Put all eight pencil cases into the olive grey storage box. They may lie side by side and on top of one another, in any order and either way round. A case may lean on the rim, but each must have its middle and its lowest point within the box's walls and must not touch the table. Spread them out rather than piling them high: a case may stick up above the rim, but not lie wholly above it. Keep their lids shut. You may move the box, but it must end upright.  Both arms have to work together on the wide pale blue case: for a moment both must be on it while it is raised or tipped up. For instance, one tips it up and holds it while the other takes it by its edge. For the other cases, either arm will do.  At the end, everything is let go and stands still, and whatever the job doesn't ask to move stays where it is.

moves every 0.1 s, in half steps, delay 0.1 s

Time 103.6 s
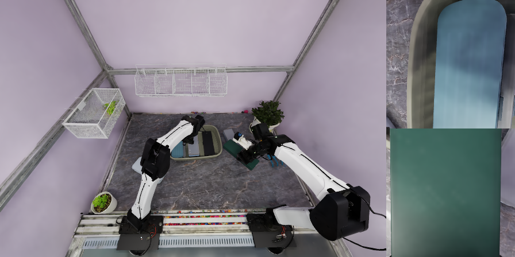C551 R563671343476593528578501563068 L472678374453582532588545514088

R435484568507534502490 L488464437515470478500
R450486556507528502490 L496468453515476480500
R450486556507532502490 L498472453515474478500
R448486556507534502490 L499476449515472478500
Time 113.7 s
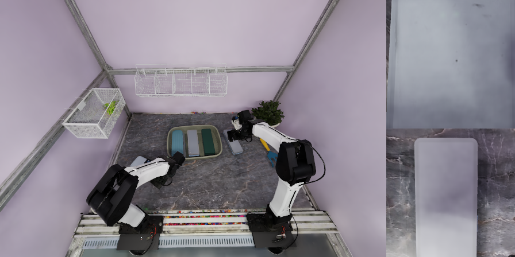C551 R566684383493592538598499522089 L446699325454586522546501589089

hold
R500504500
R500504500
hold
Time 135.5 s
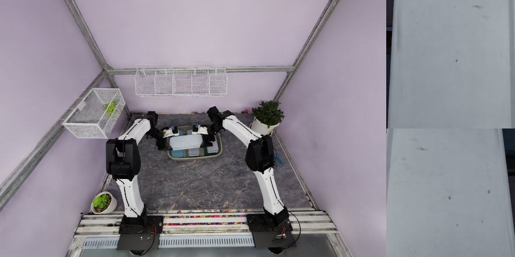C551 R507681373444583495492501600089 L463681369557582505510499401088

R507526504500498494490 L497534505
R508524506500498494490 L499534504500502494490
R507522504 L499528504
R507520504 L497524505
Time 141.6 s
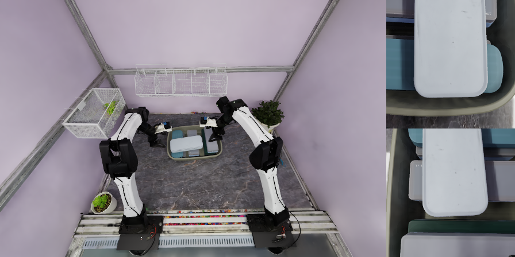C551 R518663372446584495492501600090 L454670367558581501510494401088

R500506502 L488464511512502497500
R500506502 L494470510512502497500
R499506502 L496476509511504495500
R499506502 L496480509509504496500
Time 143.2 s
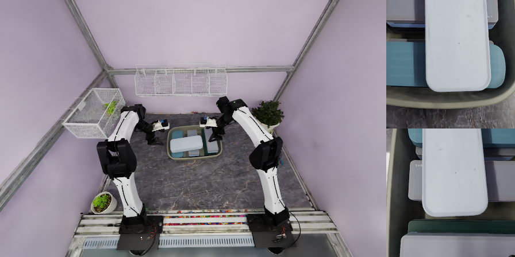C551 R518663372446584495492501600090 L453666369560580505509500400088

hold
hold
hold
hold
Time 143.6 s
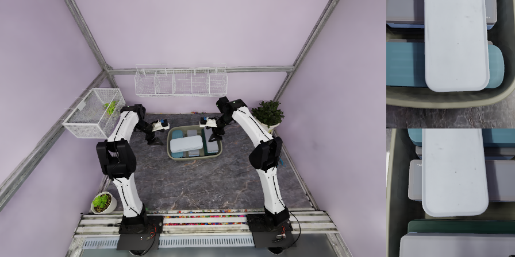C551 R518664372446584495492501600090 L453666369560580505509500400088

hold
hold
hold
hold
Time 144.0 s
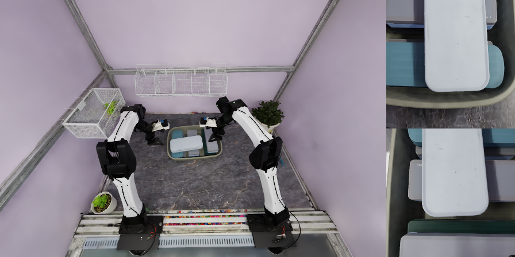C551 R518664372446584495492501600090 L453666369560580505509499400088

hold
hold
hold
hold
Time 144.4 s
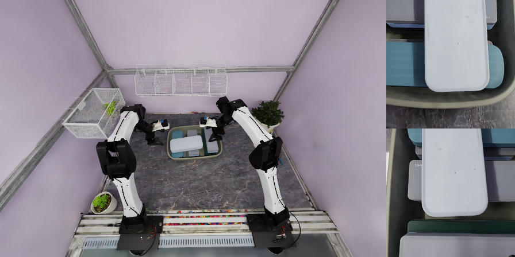C551 R518663372446584495492501600090 L453666369560580505509499400088

hold
hold
hold
hold
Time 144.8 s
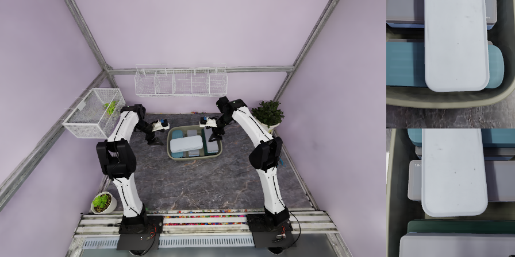C551 R518663372446584495492501600090 L453666369560580505509499400088

done
